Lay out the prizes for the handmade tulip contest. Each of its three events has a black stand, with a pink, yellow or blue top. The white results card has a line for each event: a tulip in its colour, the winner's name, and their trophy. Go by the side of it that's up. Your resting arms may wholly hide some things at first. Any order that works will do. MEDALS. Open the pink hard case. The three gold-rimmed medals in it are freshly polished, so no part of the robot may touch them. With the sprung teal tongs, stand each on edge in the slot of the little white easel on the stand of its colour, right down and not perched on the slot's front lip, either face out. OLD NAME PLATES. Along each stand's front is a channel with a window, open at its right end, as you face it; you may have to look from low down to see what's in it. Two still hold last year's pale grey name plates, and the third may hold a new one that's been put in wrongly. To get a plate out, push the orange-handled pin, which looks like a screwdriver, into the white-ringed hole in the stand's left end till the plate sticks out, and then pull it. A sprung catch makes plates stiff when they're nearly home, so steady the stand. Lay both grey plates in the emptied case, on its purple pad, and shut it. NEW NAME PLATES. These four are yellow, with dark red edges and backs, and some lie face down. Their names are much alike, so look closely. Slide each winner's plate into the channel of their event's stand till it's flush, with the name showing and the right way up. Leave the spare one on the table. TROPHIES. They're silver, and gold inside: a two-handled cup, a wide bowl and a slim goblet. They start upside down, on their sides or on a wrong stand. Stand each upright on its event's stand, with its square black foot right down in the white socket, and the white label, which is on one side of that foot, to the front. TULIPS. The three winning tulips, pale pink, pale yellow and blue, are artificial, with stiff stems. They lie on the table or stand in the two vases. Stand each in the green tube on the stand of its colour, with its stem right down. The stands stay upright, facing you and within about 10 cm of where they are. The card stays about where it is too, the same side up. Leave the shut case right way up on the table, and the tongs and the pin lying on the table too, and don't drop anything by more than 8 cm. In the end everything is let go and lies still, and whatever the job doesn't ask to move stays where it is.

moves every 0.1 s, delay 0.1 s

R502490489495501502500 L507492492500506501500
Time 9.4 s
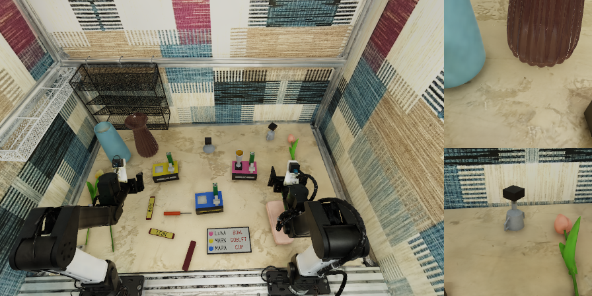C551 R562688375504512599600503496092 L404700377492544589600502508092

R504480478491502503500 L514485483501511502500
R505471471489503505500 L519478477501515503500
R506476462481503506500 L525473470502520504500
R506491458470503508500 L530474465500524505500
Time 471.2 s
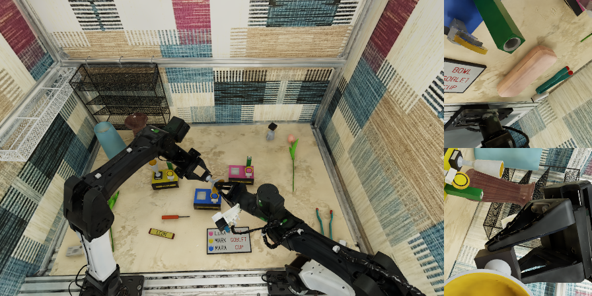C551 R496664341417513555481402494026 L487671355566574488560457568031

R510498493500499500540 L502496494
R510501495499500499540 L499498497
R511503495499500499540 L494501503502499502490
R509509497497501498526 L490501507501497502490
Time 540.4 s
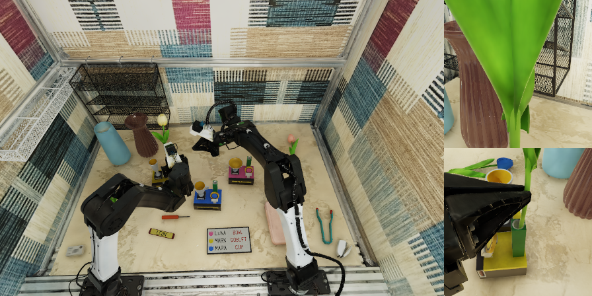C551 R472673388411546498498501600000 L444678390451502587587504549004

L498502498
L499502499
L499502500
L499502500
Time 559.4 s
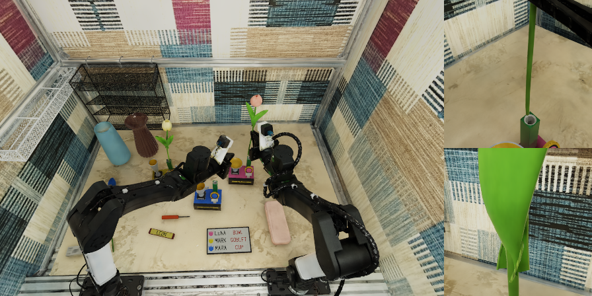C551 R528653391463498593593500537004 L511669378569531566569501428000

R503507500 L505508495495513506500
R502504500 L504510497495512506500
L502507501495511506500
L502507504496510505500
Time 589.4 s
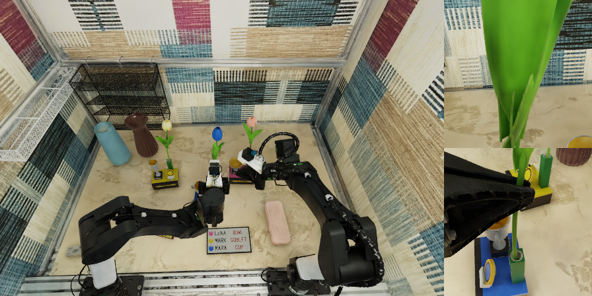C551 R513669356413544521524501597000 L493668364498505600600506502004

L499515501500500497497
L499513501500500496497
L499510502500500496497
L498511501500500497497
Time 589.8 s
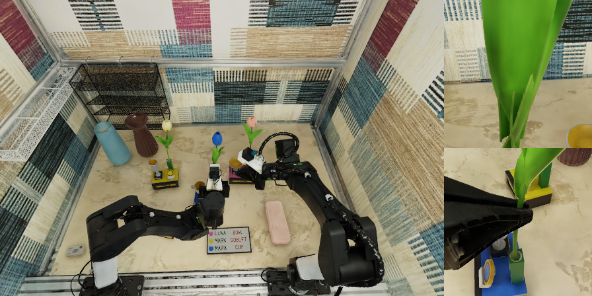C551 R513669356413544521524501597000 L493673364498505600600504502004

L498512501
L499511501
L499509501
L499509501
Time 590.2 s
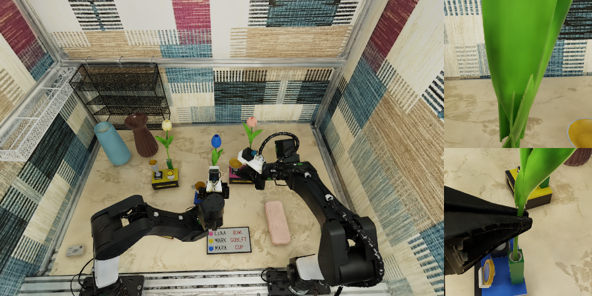C551 R513669356413544521524501597000 L493676364498505600600503502004

L499510501
L499509501
L499507501
L499504501
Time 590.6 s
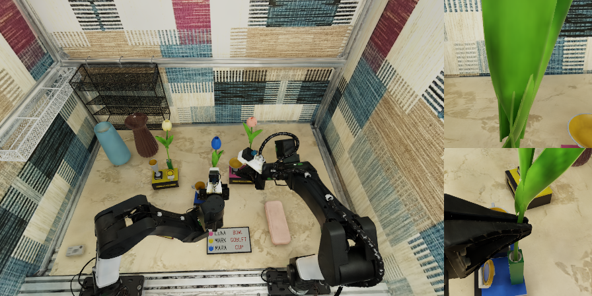C551 R513669356413544521524501597000 L493678364498505600600503502004

L499502501
L499502501
L499502501
L499502500
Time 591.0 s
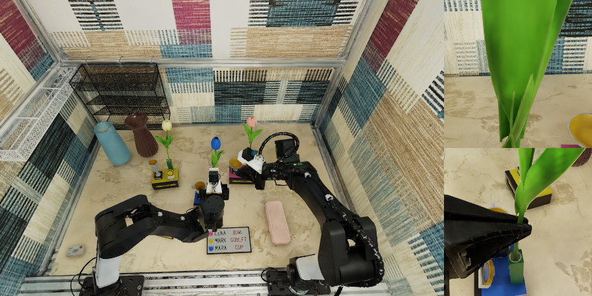C551 R513669356413544521524501597000 L493678364498505600600502502004

hold
hold
hold
hold
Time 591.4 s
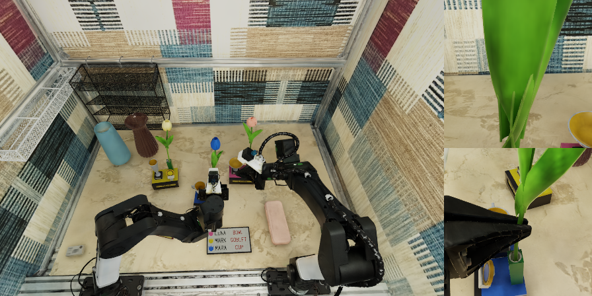C551 R513669356413544521524501597000 L493679364498505600600502502004

R509505497500507500540 L500500500500500500525
R518510493500515500540 L500500500500500500525
R526516489499522499531 L500499488500500500517
R530518492498526499507 L500499476
R531518497498528499500 L499496466500500500519
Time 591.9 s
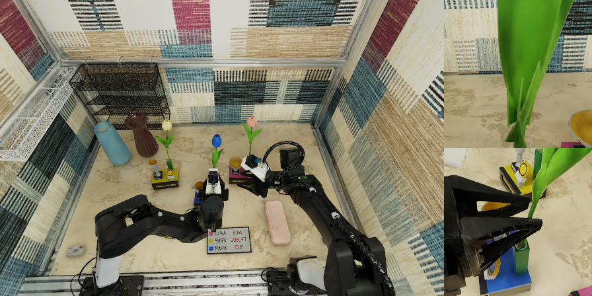C551 R517671350416543534537499593045 L492681363499506600600504501027

R531520499497528499500 L500489460500499498519
R530519500497527499500 L488473467498501497510
R528518501497525500500 L475463475495502497500
R526517501497523500500 L468462482493504499500
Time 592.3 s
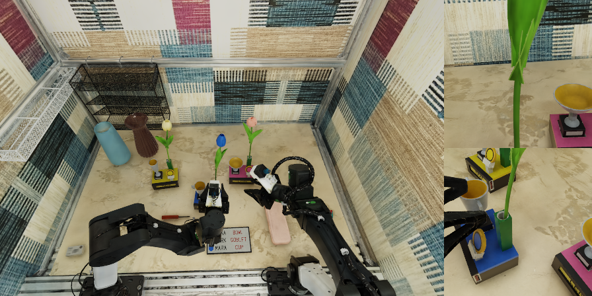C551 R524675347426543552557498582045 L491677351504508600600503496046

R525518501497522500500 L464476483492505501500
R525518500497521499500 L462496482490507505500
R525518500496521499500 L459510482489507508500
R521515502496517499500 L470510487491505507500
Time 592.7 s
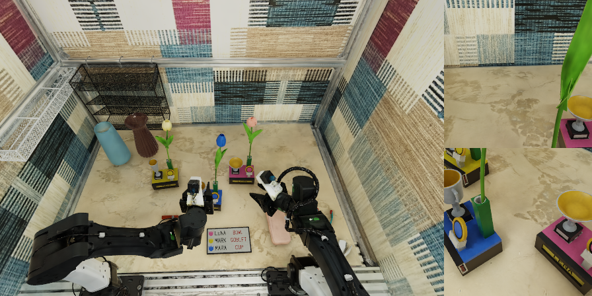C551 R529677345434542562568498573045 L481668347509513599600498491046

R516514503496513499500 L471509486492505505500
R512515503495509499500 L469512484492506504500
R509515502495507499500 L460515481492507504500
R508513502495505500500 L469509486494505503500
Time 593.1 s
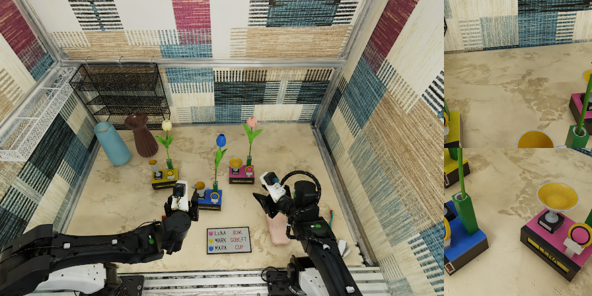C551 R532678345441542568575498566045 L468671342514522597599500485046

R507512502496505500500 L471510486493505503500
R506513501496504500500 L471515485492506504500
R505511501497503499500 L465518482492507505500
R504506502498502499500 L470515485493506504500
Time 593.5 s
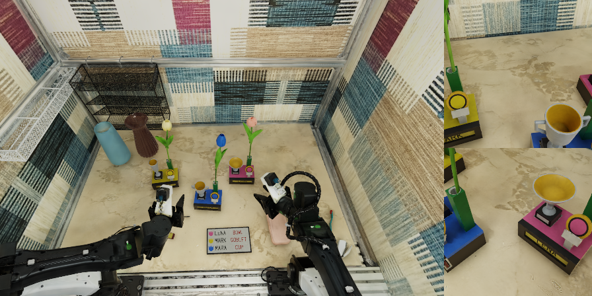C551 R533680345442544569577500564045 L458673337520526594598499480046

R502501502 L477515487492506505500
L481515489492507506500
L482516489492507506500
L484514489493506505500
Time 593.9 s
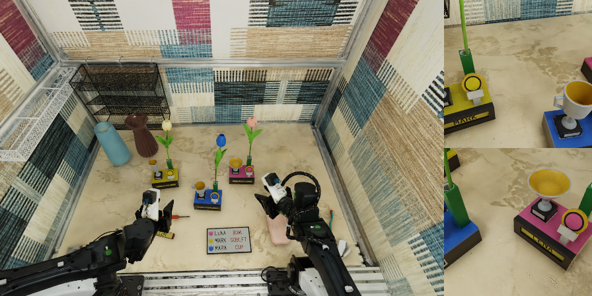C551 R534681345444545569578500563045 L452675335524531592597497476046

L489513490494506506500
L491512492495505506500
L490511493495504506500
L490509493496504505500
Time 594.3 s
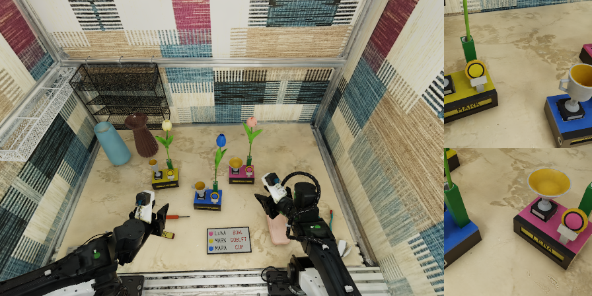C551 R534681345444545569578500563045 L449677333527535589596496472046

L490507493497504505500
L492507494497504504500
L494506495498503504500
L496505496498502504500
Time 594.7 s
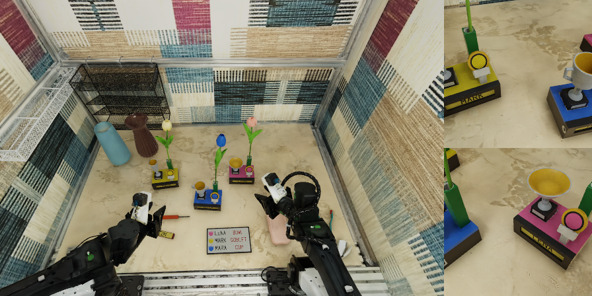C551 R534681345444545569578500563045 L446678332529539588595497470046

L498503497499502504500
L498501498500501503500
L498500499
L497500499
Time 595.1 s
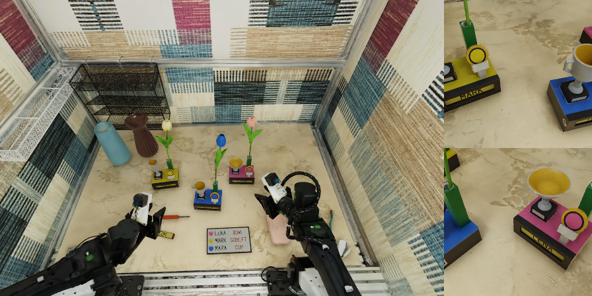C551 R534681345444545569578500563045 L446679331530540587595498469046

L498499499
L498499499
hold
hold
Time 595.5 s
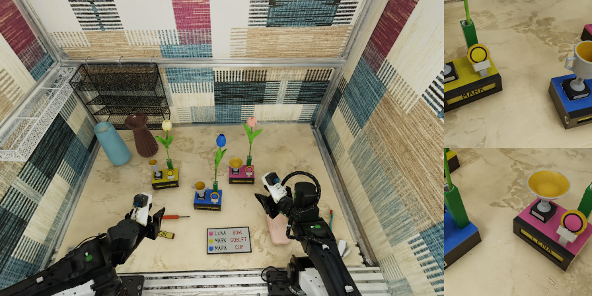C551 R534680345444545570578499563045 L446680331530540587595499468046

hold
hold
hold
hold
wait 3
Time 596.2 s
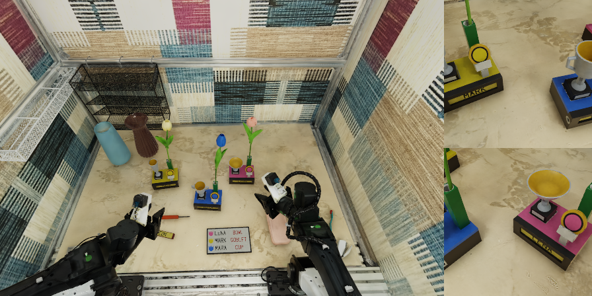C551 R534680345444545570578500563045 L445680331529540587595500468046

hold
hold
hold
hold
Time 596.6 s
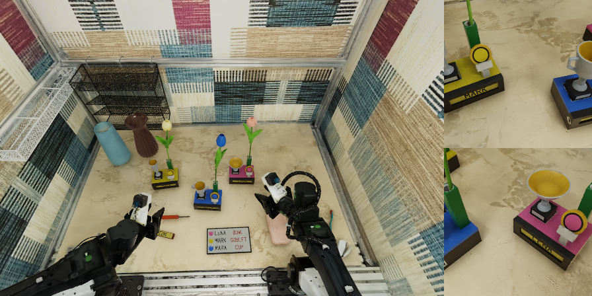C551 R534680345444545570578500563045 L445680331529540587595500469046

hold
hold
hold
hold
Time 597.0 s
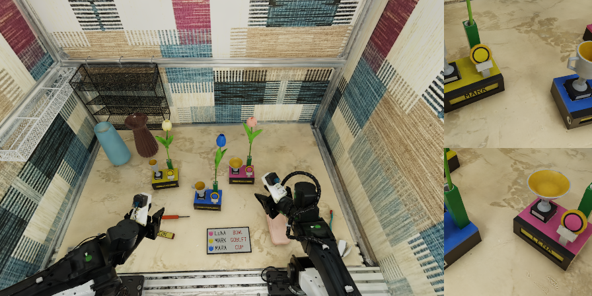C551 R534680345444545570578500563045 L445680331529540587595500469046

done
